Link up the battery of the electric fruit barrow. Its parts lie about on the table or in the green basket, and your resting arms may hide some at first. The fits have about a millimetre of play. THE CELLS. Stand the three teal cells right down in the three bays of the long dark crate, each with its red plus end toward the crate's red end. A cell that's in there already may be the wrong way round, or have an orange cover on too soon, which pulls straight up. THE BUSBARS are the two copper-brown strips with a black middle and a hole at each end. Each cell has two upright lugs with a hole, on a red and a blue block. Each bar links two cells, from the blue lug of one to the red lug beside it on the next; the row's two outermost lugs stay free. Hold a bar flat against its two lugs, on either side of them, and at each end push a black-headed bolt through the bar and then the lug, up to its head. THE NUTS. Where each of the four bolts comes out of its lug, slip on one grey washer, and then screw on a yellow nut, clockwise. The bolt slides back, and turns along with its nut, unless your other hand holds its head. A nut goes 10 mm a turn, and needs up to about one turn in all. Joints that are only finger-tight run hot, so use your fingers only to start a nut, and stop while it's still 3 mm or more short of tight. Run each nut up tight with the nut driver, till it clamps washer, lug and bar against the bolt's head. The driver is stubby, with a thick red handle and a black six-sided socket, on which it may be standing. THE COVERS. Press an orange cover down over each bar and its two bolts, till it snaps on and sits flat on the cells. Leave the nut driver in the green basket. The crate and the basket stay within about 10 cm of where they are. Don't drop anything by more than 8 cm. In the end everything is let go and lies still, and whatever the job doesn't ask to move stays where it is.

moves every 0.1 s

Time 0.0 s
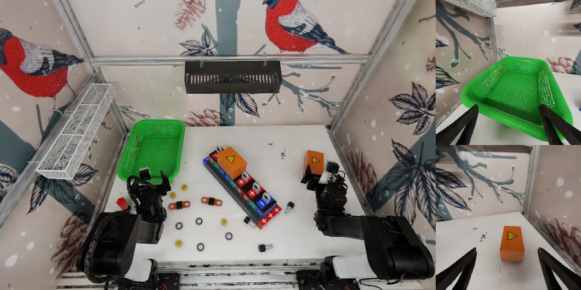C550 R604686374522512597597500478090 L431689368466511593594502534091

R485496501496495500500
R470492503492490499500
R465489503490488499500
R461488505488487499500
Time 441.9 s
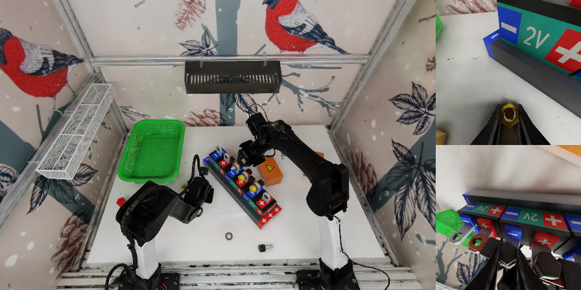C550 R523688380457590508554532422024 L488721374520559578597499476024

R498501499 L495521489495501503490
R498501499 L495521490494501503490
R498501499 L500500500500500500490
R498501499 L500500500
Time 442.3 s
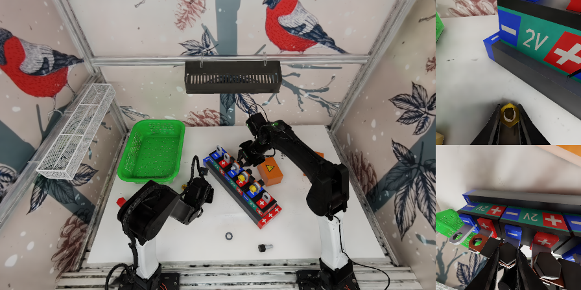C550 R523688380457590508554532422024 L488721374521557579597498476024

R498501499
R498501499
R498501499 L500501499499500500518
R498501499 L500501499499500500518
R498501499 L500501499500500500516
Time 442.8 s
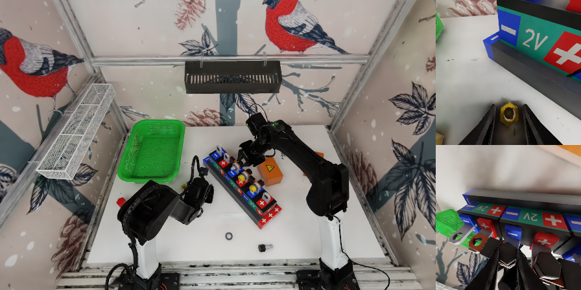C550 R523688380457590508554532422024 L488721374521557579597498476040

R498501499
R498501499
R498501499
R498501499
R498501499
R498501499
R498501499
R498501499 L497491490499499500500
R498501499 L494481481498499500500
R498501499 L492471482491495497500
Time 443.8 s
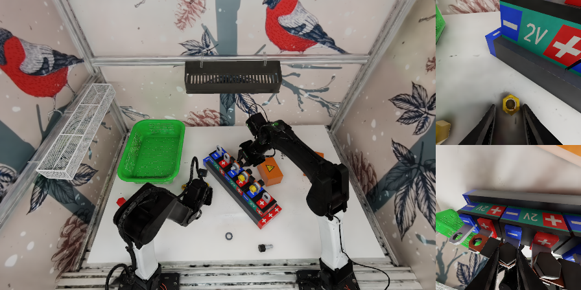C550 R523688380457590508554532422024 L486720370520560578597498477040

R498501499 L495462490487492493500
R498501499 L499465500483488491500
R498501499 L501474502480487490500
R498501499 L501488498477486491500
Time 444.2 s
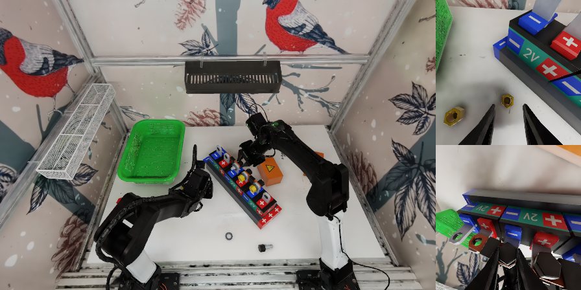C550 R523688380457590508554532422024 L487710371517569570599489487040

R498501499 L498495495476485491500
R498501499 L497496496477484492500
R498501499 L498498498477483492500
R498501499 L498501497477483493500
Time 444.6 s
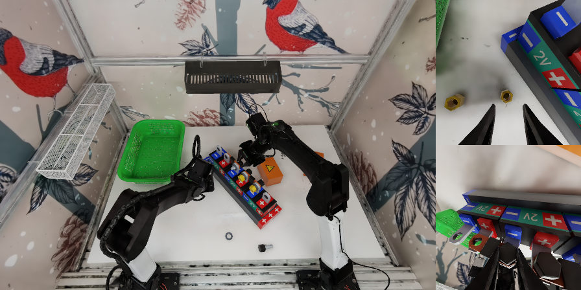C550 R523688380457590508554532422024 L487709371513582556598481506040

R498501499 L499501497477482493500
R498501499 L499500497478481494500
R498501499 L499499497479481494500
R498501499 L498499497480480495500
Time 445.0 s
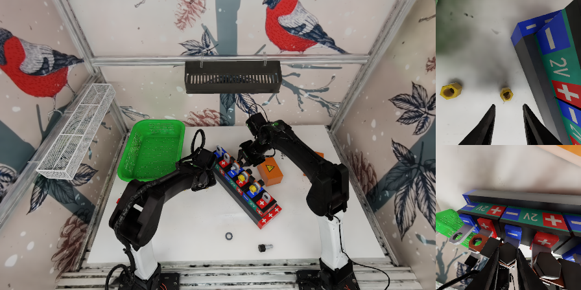C550 R523688380457590508554532422024 L487711371508592539594480527040

R498501499 L498499496480479496500
R498501499 L498499496480479497500
R498501499 L498498496480479497500
R498501499 L497498495480478498500
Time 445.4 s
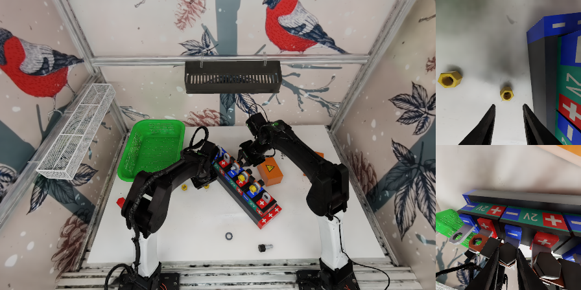C550 R523688380457590508554532422024 L487712372505597523587485548040

R498501499 L497498494480477499500
R498501499 L497498492479477500500
R498501499 L496498490479477501500
R498501499 L495497489484483502500
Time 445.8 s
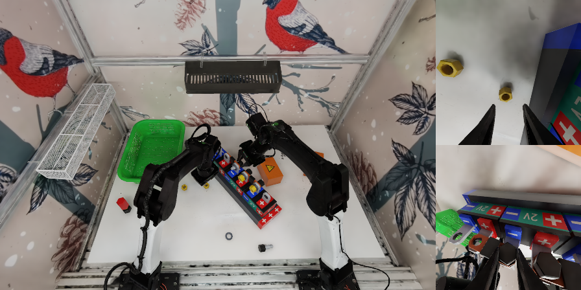C550 R523688380457590508554532422024 L488713373502600507575494566040

R498501499 L495495489489489501500
R498501499 L496494489493494501500
R498501499 L498493494496497500500
R498501499 L499493498498498500500
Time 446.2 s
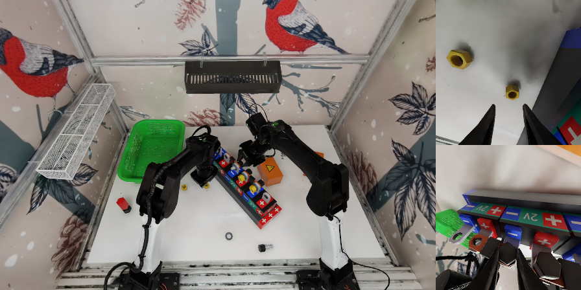C550 R523688380457590508554532422024 L487713371500600501571500570040

R498501499 L499493500
R498501499 L499495501
R498501499 L499498500
R498501499
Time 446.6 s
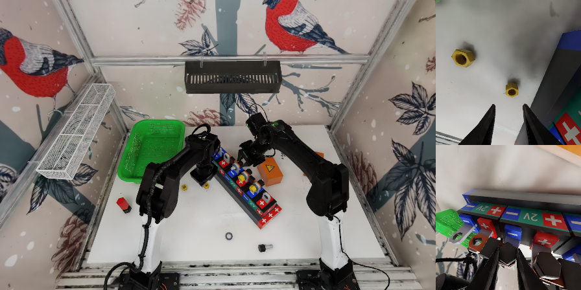C550 R523688380457590508554532422024 L486711371500600500570500571040

R498501499
R498501499
R498501499
R498501499
R498501499 L502507505501499499500
R498501499 L504514508502498499500
R498501499 L505517510502497498500
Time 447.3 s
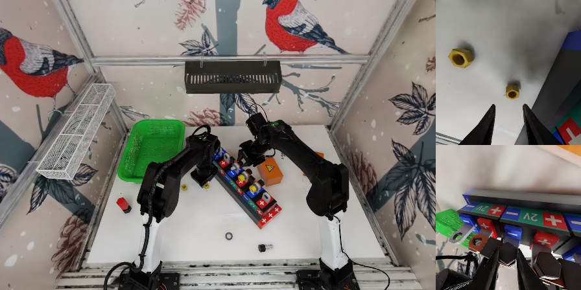C550 R523688380457590508554532422024 L487714371500600499569501572040

R498501499 L504518508503497498500
R498501499 L503516506502498499500
R498501499 L501515503
R498501499 L501512502
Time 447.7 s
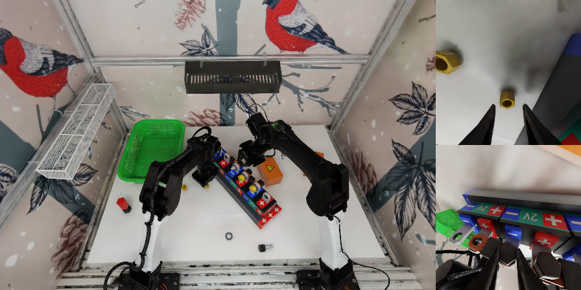C550 R523688380457590508554532422024 L488717373501600500568499573040

R498501499 L500512500
R498501499 L499512499
R498501499 L499514499
R498501499 L499515499
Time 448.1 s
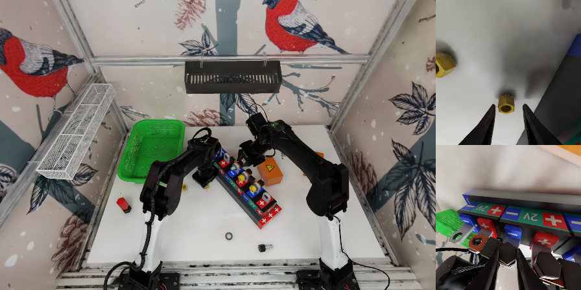C550 R523688380457590508554532422024 L488719373502600501568498573040

R498501499 L499512499
R498501499 L499509498
R498501499 L499506499
R498501499 L499506498
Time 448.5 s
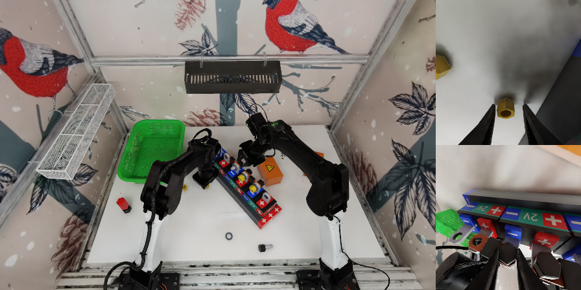C550 R523688380457590508554532422024 L488721373502600501568498573040

R498501499 L499506498
R498501499 L499506498
R498501499 L499504499
R498501499 L500502500
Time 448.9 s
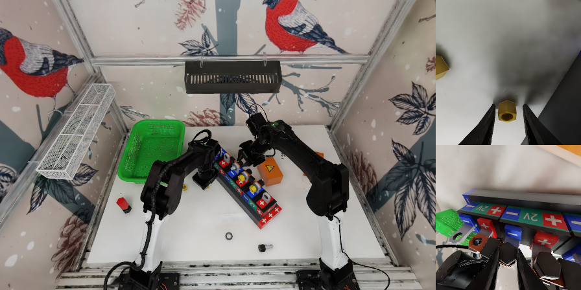C550 R523688380457590508554532422024 L488722373501600501568499573040

R498501499
R498501499
R498501499 L499500499500500500460
R498501499 L499501499500500500460
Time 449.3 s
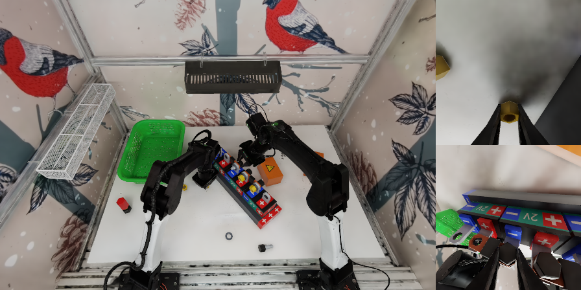C550 R523688380457590508554532422024 L487722373501600500568499574023

R498501499 L500501500501500500479
R498501499 L500500501501500500478
R498501499 L500500501501500500478
R498501499
R498501499
R498501499
R498501499
R498501499
R498501499
R498501499
R498501499
R498501499
R498501499 L500485499501500499490
R498501499 L500470498501499498490
R498501499 L504459499508496493490
R498501499 L508447499514493487490
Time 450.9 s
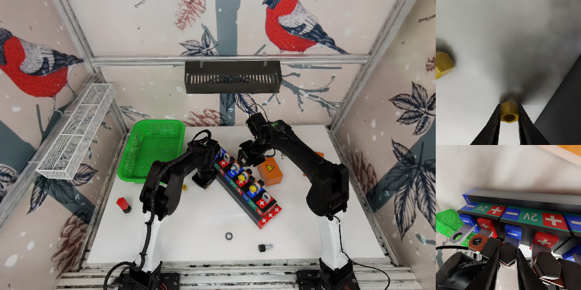C550 R523688380457590508554532422024 L487720371503600501566498575024

R498501499 L512443501519491482490
R498501499 L516447505522490478490
R498501499 L518459508522490477490
R498501499 L518467508521490476490
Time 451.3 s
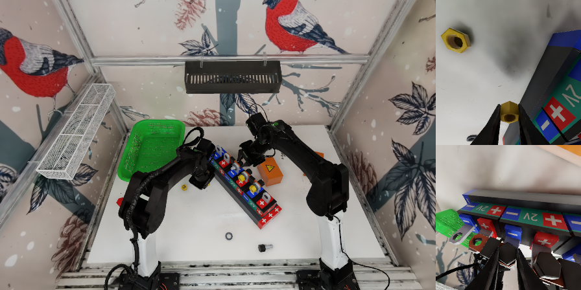C550 R523688380457590508554532422024 L489709368517597518557476579024

R498501499 L519468510521491475490
R498501499 L521464514523492473490
R498501499 L522461516524493472490
R498501499 L522460516525493472490
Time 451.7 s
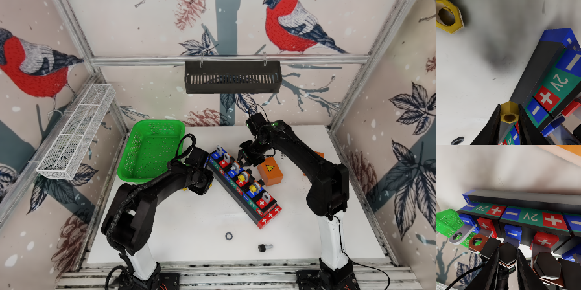C550 R523688380457590508554532422024 L491707366533588534542454578024

R498501499 L523460516525495471490
R498501499 L523459515525496471490
R498501499 L523456516526497470490
R498501499 L523454516526498469490
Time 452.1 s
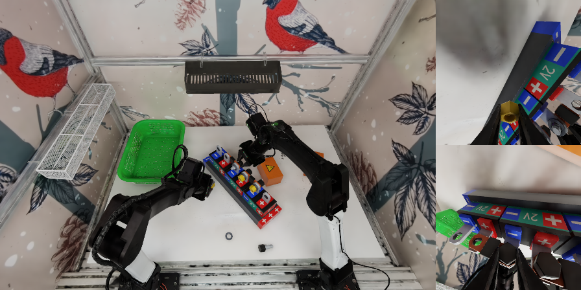C550 R523688380457590508554532422024 L495706365548573548525436572024

R498501499 L523451515527500469490
R498501499 L523449514528501469490
R498501499 L523446513528503468490
R498501499 L522444512529504468490
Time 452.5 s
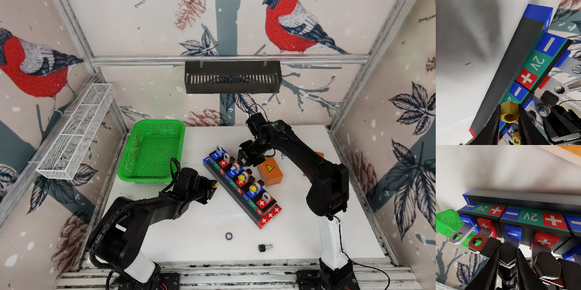C550 R523688380457590508554532422024 L499703365562551559506421562024

R498501499 L522446510529505469490
R498501499 L520450507528506470490
R498501499 L520449504528508470490
R498501499 L520446502529510470490
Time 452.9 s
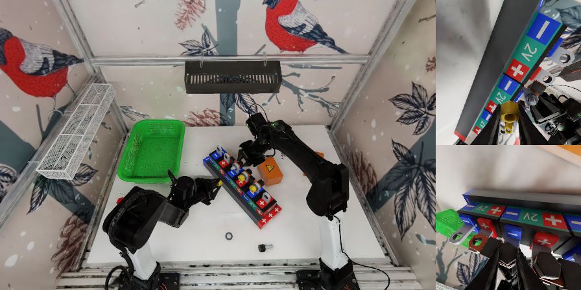C550 R523688380457590508554532422024 L503701366573526563488414550024

R498501499 L519446504526508476490
R498501499 L518449504522506482490
R498501499 L513452503519504488490
R498501499 L512459505516503491490
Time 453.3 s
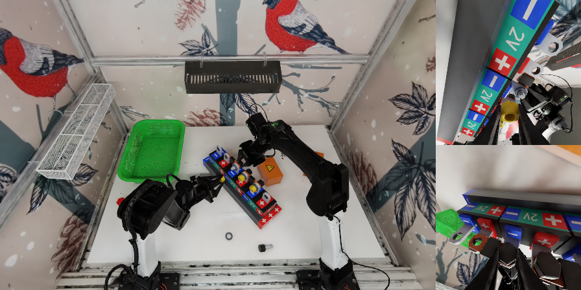C550 R523688380457590508554532422024 L506695368577509563477411540024

R498501499 L513468506512503494490
R498501499 L514473506510503495490
R498501499 L514476507509503496490
R498501499 L513478507509502497490
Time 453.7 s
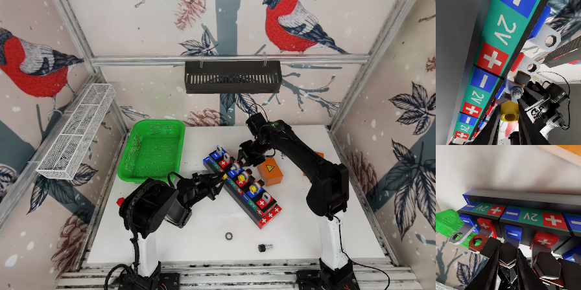C550 R523688380457590508554532422024 L508692369578505563476411538024

R498501499 L513480507508502497490
R498501499 L510481505508502497490
R498501499 L508482504507501497490
R498501499 L506483503507501497490
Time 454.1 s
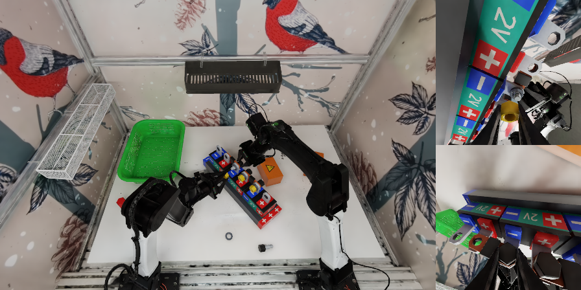C550 R523688380457590508554532422024 L509692370578504562476410537024

R498501499 L506481503507501497490
R498501499 L506481503507501497490
R498501499 L506480503507501497490
R498501499 L505482502507501498490
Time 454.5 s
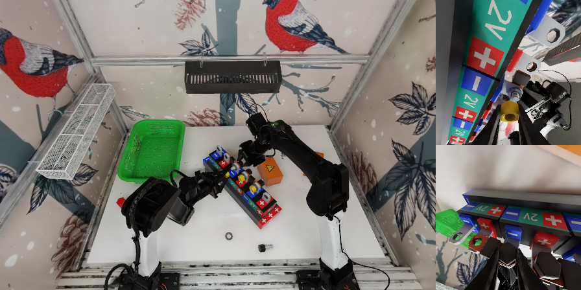C550 R523688380457590508554532422024 L511691370579502562475410536024

R498501499 L503486501505500498490
R498501499 L501490500504500499490
R498501499 L500493500503500499490
R498501499 L499494500
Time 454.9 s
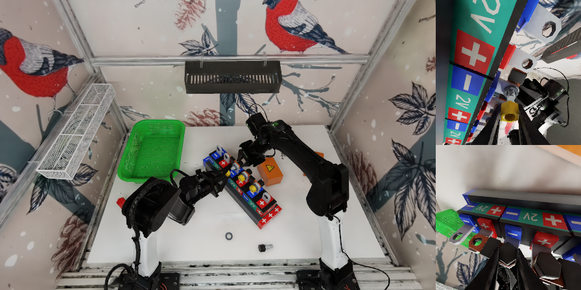C550 R523688380457590508554532422024 L511689371579500561474409533024

R498501499 L499496500
R498501499 L499497500
R498501499 L499498500
R498501499 L499498500
R498501499
R498501499
R498501499
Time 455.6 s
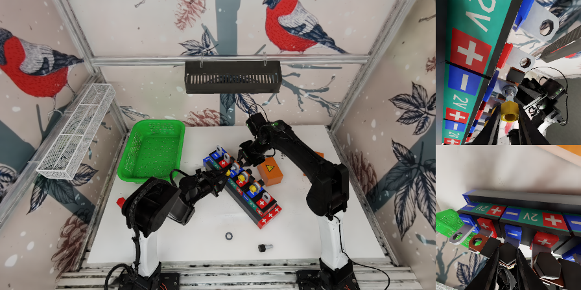C550 R523688380457590508554532422024 L511688371579499561474409532024

R498501499
R498501499
R498501499
R498501499
R498501499 L503502502
R498501499 L504502505
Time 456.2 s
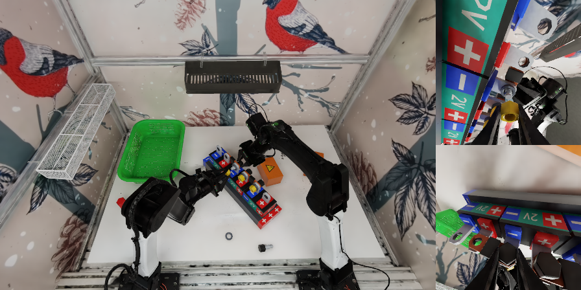C550 R523688380457590508554532422024 L511687371579498561473409531024

R498501499 L504502505
R498501499 L505504506
R498501499 L506509506498500502490
R498501499 L505510505498500502490
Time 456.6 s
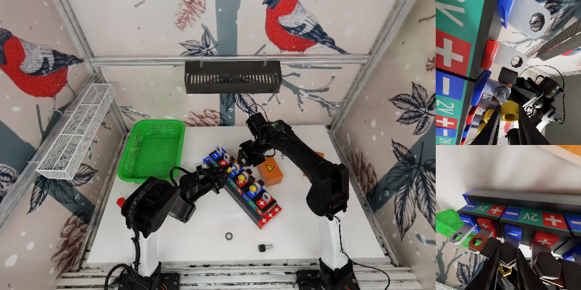C550 R523688380457590508554532422024 L512684372579495561472408529024

R498501499 L504513504497500502490
R498501499 L503516502496500503490
R498501499 L503517501495500503490
R498501499 L503517501495500503490
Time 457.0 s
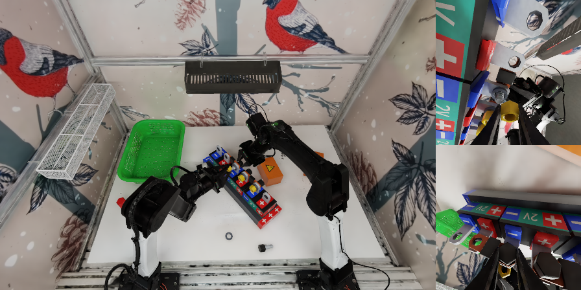C550 R523688380457590508554532422024 L512684373579495561473408528024

R498501499 L503516501495500502490
R498501499 L502514502496500502490
R498501499 L501511502497500501490
R498501499 L500506501
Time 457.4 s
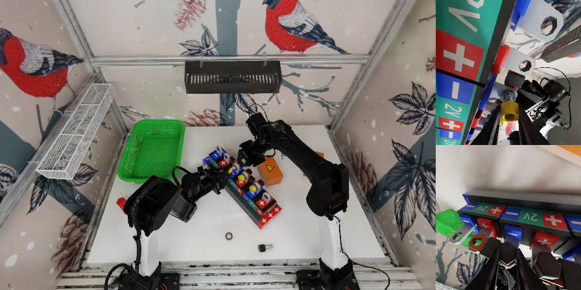C550 R523688380457590508554532422024 L513688373579499561475409532024

R498501499
R498501499
R498501499
R498501499
R498501499
R498501499
R498501499
R498501499 L500498500
R498501499 L500498500
R498501499 L500498500
R498501499
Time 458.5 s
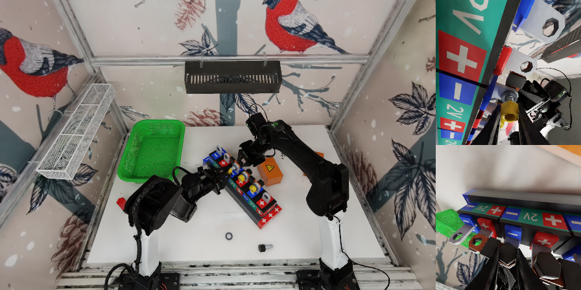C550 R523688380457590508554532422024 L513688373579499561475409531024

R498501499
R498501499
R498501499
R498501499 L501500501503500503490
R498501499 L504500503506500505490
R498501499 L507499506509500507490
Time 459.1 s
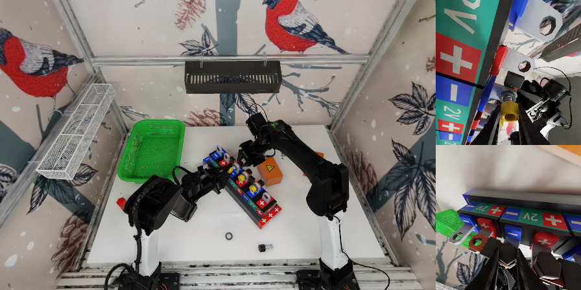C550 R523688380457590508554532422024 L513688373579498561476408529024

R498501499 L509501507511499509490
R498501499 L509501507512499510490
R497501498 L509501507512499510490
R496501497 L507500506521498517490
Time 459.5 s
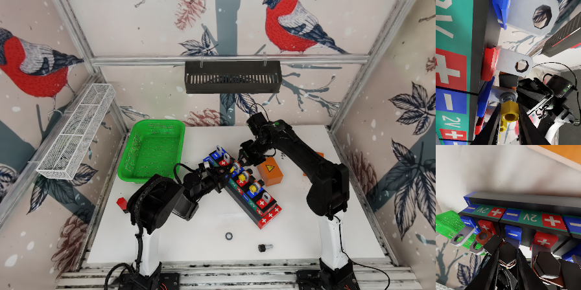C550 R524688380457590508553532422024 L515688374580498560483403519024

R495500496 L505500505530498524490
R494500496 L503500504538497530490
R494500496 L502500504541497533490
R494500496 L501500504543497534490
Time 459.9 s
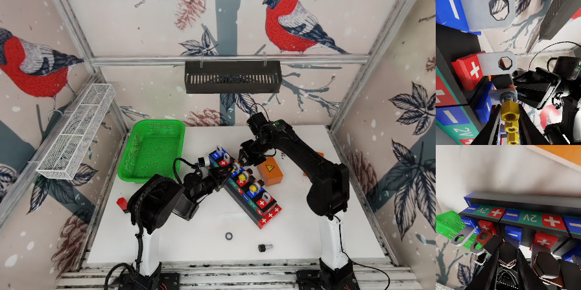C550 R524688380457590508553532422024 L515688374580498560507401487024

R494500496 L500499503544497534490
R494500496 L500499503545497535490
R494500496 L500499503545497535490
R498501499 L499499502533497526490
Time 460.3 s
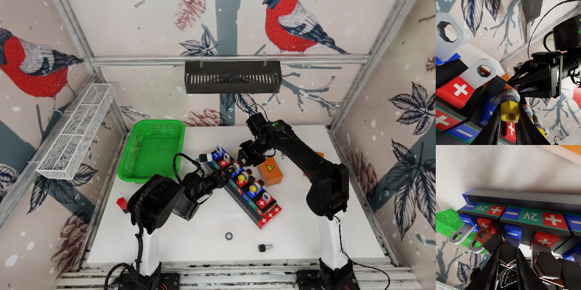C550 R523688380456590507553532422024 L515688374580498560535421450024

R498501499 L499499502521498517490
R498501499 L500499503512498510490
R498501499 L500499503507499506490
R498501499 L500500500500500500490
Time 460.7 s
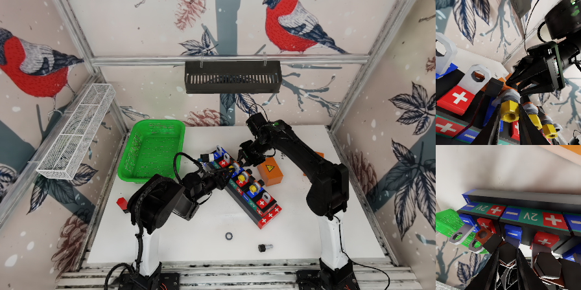C550 R523688379456590507553532422024 L515688374580498560543431441024

R498501499 L500500500500500500490
R498501499
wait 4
R498501499
hold
hold
hold
R498501499
R498501499 L500500500517499512490
L501500500534498525490
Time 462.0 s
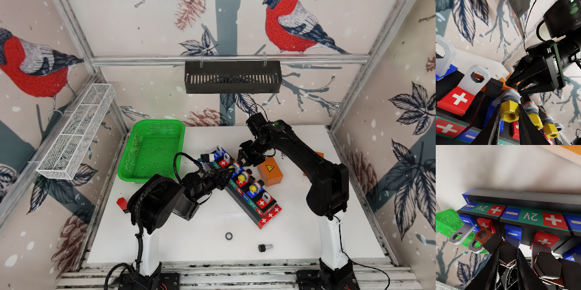C550 R523688379456590507553532422024 L515688374580498560546437437024

L501499501549497536490
R498501499 L502499501557497542490
R498501499 L502499500561497545490
R498501499 L501499500563497547490
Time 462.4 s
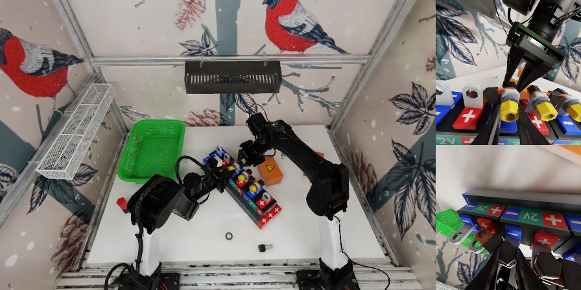C550 R523688380456590507553532422024 L515688374580498560560493420024

R498501499 L502500500564497547490
R498501499 L501500499565497548490
R498501499 L501500499564497548490
L502500499564497548490
